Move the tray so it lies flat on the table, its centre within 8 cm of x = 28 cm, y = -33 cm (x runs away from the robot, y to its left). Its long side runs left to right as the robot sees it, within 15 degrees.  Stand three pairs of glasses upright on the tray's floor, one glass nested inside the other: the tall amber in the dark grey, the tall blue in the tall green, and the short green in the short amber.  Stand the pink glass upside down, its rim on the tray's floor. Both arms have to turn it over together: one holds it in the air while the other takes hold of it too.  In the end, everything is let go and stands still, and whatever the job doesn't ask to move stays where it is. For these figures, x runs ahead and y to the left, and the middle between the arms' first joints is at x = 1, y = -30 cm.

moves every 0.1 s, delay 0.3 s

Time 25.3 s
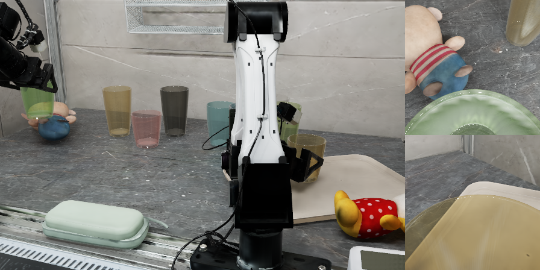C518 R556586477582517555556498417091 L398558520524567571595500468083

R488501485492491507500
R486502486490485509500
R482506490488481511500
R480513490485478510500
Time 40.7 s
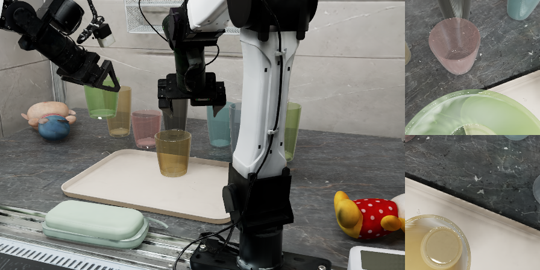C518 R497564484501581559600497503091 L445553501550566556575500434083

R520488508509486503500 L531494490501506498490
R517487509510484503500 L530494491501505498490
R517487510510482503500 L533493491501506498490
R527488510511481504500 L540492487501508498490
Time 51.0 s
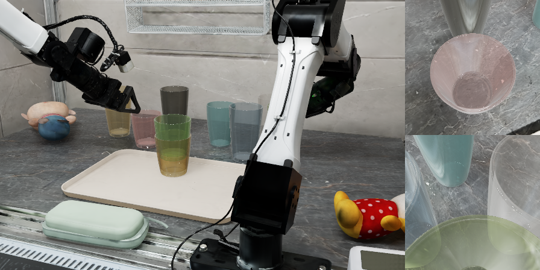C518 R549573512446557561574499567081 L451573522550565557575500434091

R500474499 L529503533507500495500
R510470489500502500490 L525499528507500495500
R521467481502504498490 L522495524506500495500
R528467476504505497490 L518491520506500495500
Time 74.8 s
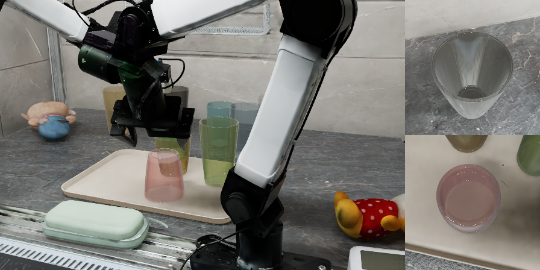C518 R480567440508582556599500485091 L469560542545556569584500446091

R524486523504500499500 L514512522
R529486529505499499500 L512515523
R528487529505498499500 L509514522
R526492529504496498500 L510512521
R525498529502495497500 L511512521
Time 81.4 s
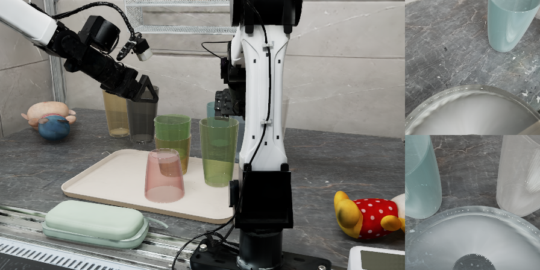C518 R528574510514564575598499482091 L464563514561559553565501424082

L485494454501508499490
L490491465501507498490
L490492466501506498490
L488496465501506499490
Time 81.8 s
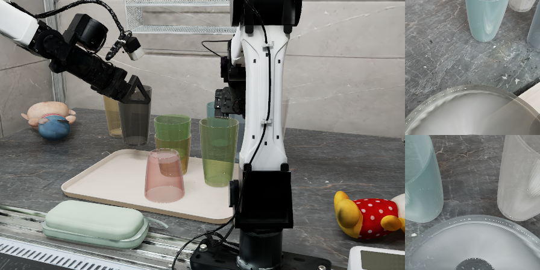C518 R527574510514564576598500482091 L461561504565558550561501420082

L484501455500508500490
L488498467500505499490
L488502471500505499490
L487510469500505500490
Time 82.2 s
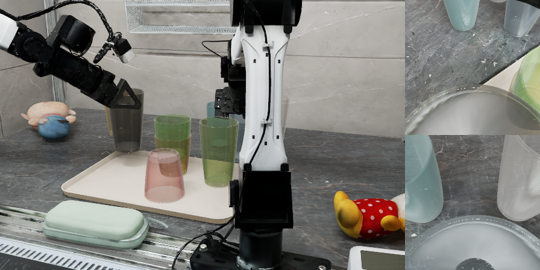C518 R527574510514564576598500482091 L458561493569557545554501416082

L485514466500505500490
L489516474500504499490
L494518487501502498490
L498519496501500497490
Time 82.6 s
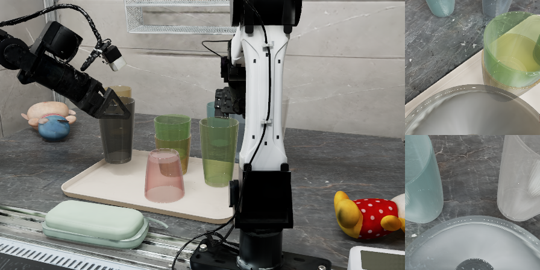C518 R527574510514564576598500482091 L454564482571558539548501412082

L501515499502500496490
L503506500502500496490
L500506498
L498505497
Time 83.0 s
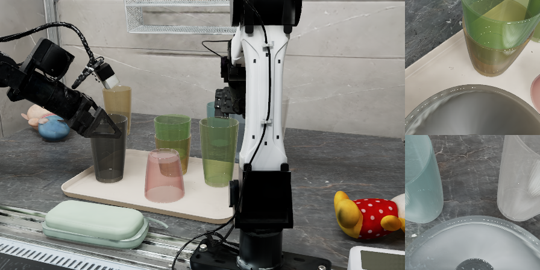C518 R528574510514564576598500482091 L452572477572558537545501411082

L496506496
L496506496498500502514
L496506496498500502510
L496506496498500502509
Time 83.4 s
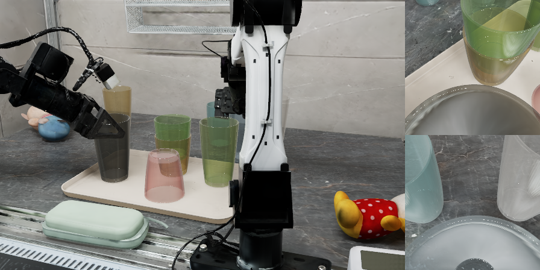C518 R528574510514564576598500482091 L453572478574555538545501411082

L497504497
L498501498
hold
L489491495
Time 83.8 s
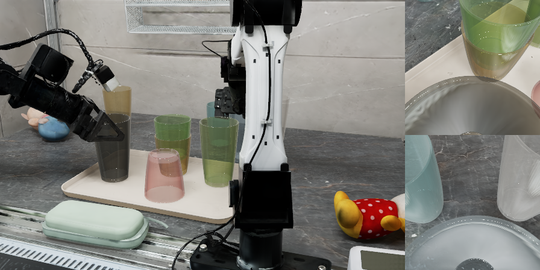C518 R528574510514564576598500482091 L452573477574556537545501411091

L480482491
L471475487501499499500
L466477485499497502500
L464484484498496505500
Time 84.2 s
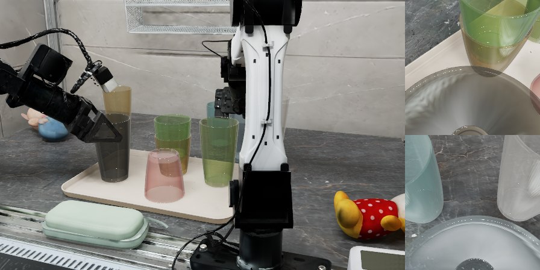C518 R528574510514564576598500482091 L451572476574556537545500411091

L473494489497497506500
L475487501497494506500
L475479511498492505500
L472469516498490503500
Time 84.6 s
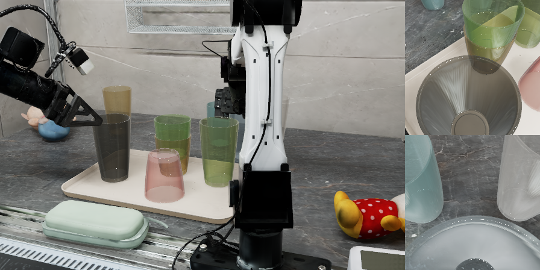C518 R528574510514564576598500482091 L442562471576552539546500411091

L475471526499489502500
L480477532500491502500
L486484536499492502500
L493491524499497502500
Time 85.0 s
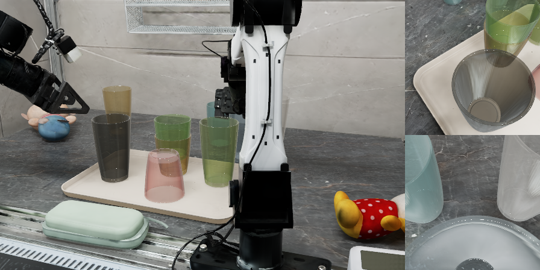C518 R528574510514564576598500482091 L434555474570555545554500416091

L499490525501499500500
L501489531502498499500
L500487542503495498500
L503483535505497497500
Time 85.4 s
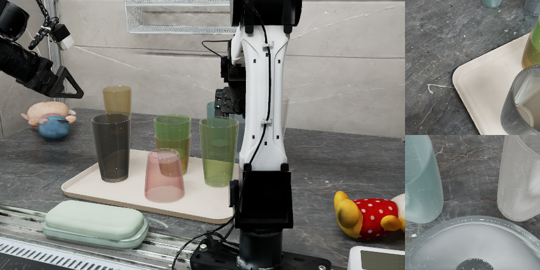C518 R528574510514564576598500482091 L428553485562558553565500424091

L506483536506497496500
L507482540507496496500
L506483550507494496500
L505483540507495496500
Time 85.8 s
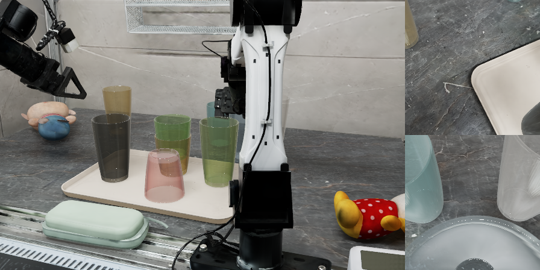C518 R528574510514564576598500482091 L426555495556562554570499429091

L505484540508495496500
L506484543508494496500
L506487553508492496500
L504488543507493496500
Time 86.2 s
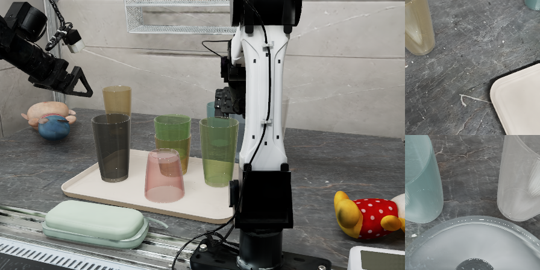C518 R528574510514564576598500482091 L426556505552563558575499434091

L504488543508492496500
L504487547508491496500
L504490553507490496500
L502490545506491497500
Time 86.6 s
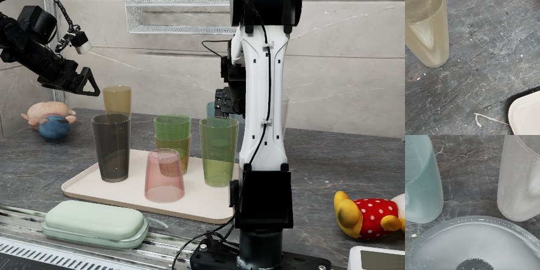C518 R528574510514564576598500482091 L427559516549562561578500438091

L502489539507491497500
L502488534507492497500
L502490534506493497500
L502492531505494497500
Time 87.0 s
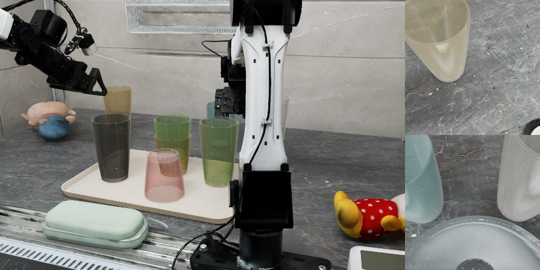C518 R528574510514564576598500482091 L429561526544562565583500444091

L501491528505494497500
L500490525505495497500
L500490523505495497500
L500490522505495498500
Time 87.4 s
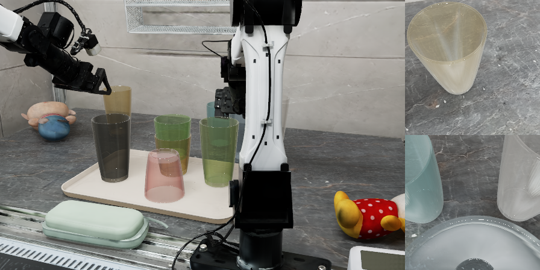C518 R528574510514564576598500482091 L430562533541561568586500448091

L500491521505496498500
L500492521505496498500
L500491519505497498500
L500490516504497498500
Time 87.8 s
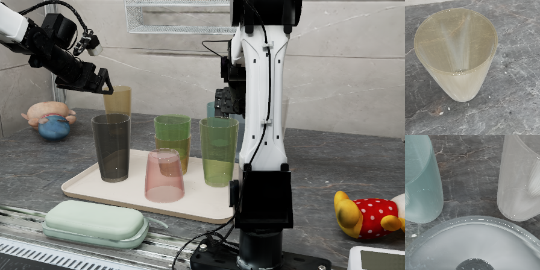C518 R528574510514564576598500482091 L430562536539560570587500451091

L500489514504498498500
L499489513504498498500
L499490512504498498500
L499491512504498498500
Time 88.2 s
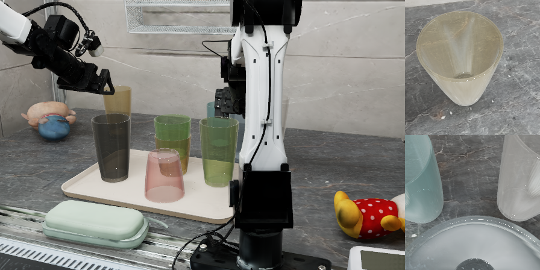C518 R528574510514564576598500482091 L430563538538560571588500452091

L499492511503498498500
L500494507
L500497503
hold
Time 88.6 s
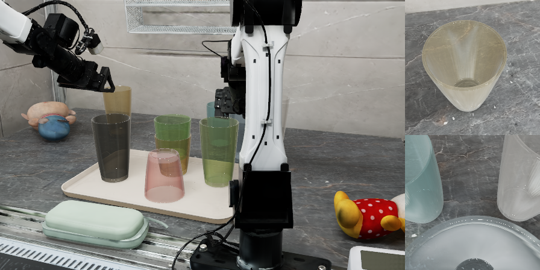C518 R528574510514564576598500482091 L430561540538558572588500453091

hold
hold
hold
R500499500500499499460 L504504509
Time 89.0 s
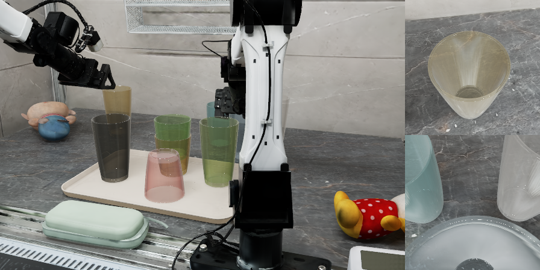C518 R528574510514564576598500482091 L430560541538556574589500454091

R500499500500499500460 L507508518
R500500500500500500460 L511513527
R500500499500500500460 L513517531
R500485499500499499460 L515517532
R500471499 L517517532
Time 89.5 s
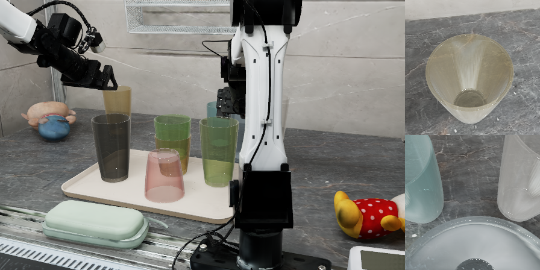C518 R527574510514564576598500482081 L431562545537557573589500454091

R499456497500497499490 L514513525
R498444496502495500490 L511508518
R498438493503493500490 L508505513
R498453492502494500490 L506502509
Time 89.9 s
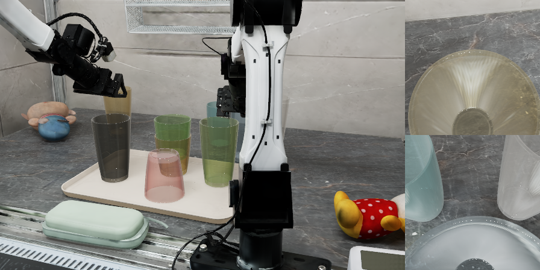C518 R527572511513565574598500483081 L436569555537558573589500455091

R495460487500494499490 L505502508
R492463482498493499490 L504504506
R490457480498492499490 L505505506
R491459484500494499490 L504504504
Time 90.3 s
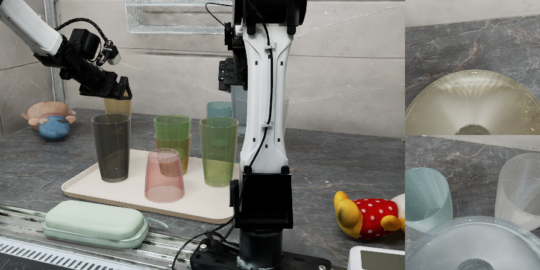C518 R528556511510563577599500487081 L438572559537557573589500455091

R490458480502494500490 L503504503
R488462474500493500490 L503502502
R486461469499493500490 L503502502
R488465475501494500490 L502502502
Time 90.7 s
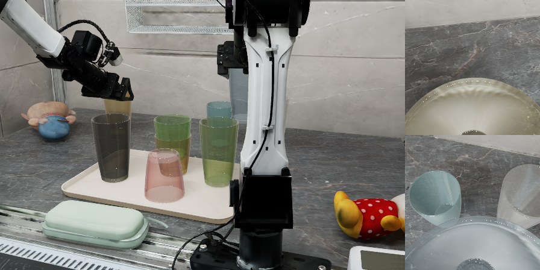C518 R526546507506564577600500492081 L439573561537557574589500455091

R485467472502494499490 L502503501
R480472467500493499490 L502503500
R476472461500491500490 L502502500
R480475469501493500490 L501502500
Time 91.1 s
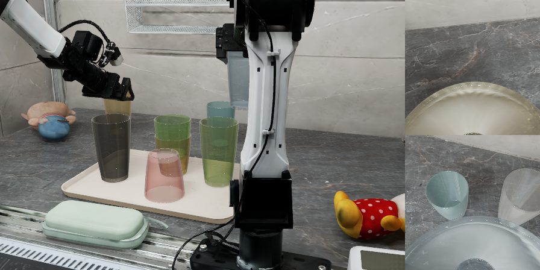C518 R524536501503564577600500497081 L439573561537556574589500455091

R481478466501493500490 L501502500
R479485463501493500490
R477489459500492500490
R480493464500494500490
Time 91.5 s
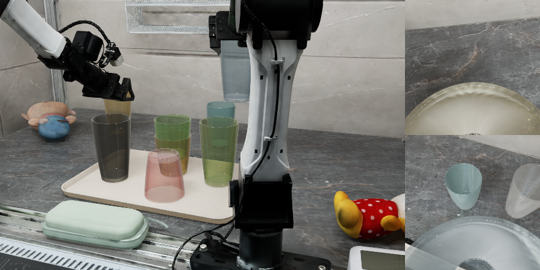C518 R519530491498564577600500502081 L439573561537556574589500455091

R485506471499495500490
R489518479498496500490
R491523482497496499490
R491516486499496500490
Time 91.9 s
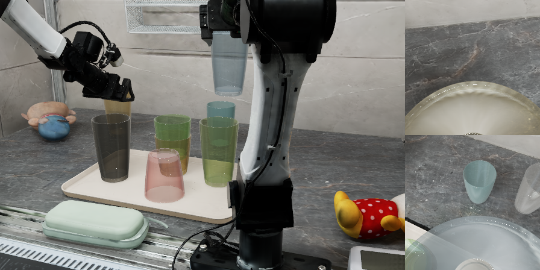C518 R514525482493562578600500509081 L439573561537557574589500455091

R491507490502496500490
R492503491503497500490
R491502493504497500490
R492502494504497500490
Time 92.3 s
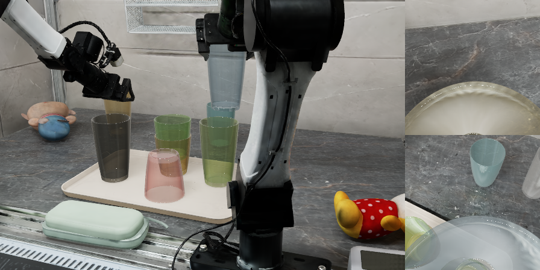C518 R512532476492566574599500511081 L439573561537557574589500455091

R493503494504497500490
R494502495504497500490
R494499497504497500490
R494497498504498500490
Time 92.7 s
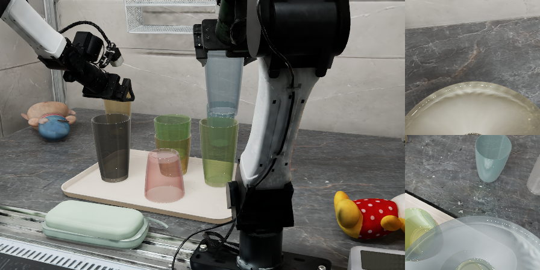C518 R511534474491566574599500513081 L439573561537557574589500455091

R494495499503498500490
R494496499503498500490
R496496499503498500490
R496496499503498500490
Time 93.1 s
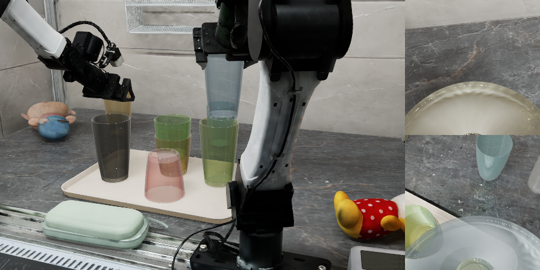C518 R510535473490566574599500513081 L439573561537557574589500455091

R497497499
R497498499
hold
hold
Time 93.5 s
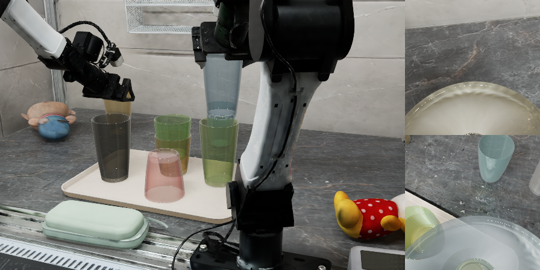C518 R510535473489565575599499514081 L439573561537557574589500455091

hold
hold
R499511500 L500500500501500500460
R498521500 L500500500501500500460
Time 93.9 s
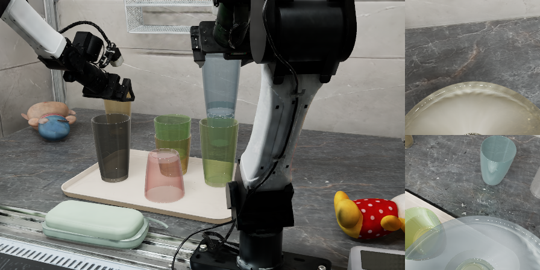C518 R509534473489564576599499515081 L439573561537557574589500455091

R498533500 L500500500501500500460
R499536502 L500500500501500500460
R500534504 L500487499501500500460
R500531505503501501490 L500475498
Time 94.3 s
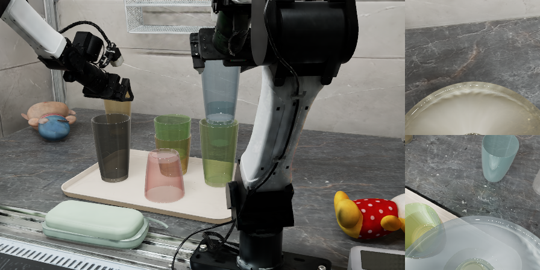C518 R509541472488565575599499516081 L439573561537557574589500455083

R500521506504501501490 L501466487500503500490
R500513506504501501490 L503457475501506500490
R500507506504501501490 L505449466502508499490
R500505505503501501490 L506451460502509499490
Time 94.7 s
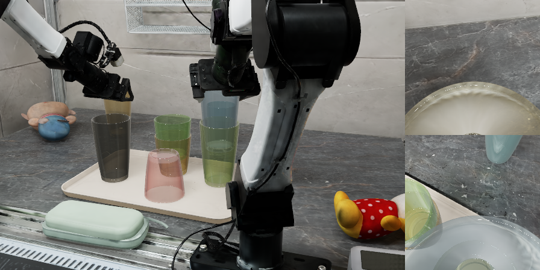C518 R509554472489567574599499516081 L439573561537557573589500454083

R500507503 L509462454500510500490
R500507502 L509473451498510501490
R501505502 L507478450497510502490
R501504501 L506477450498510501490
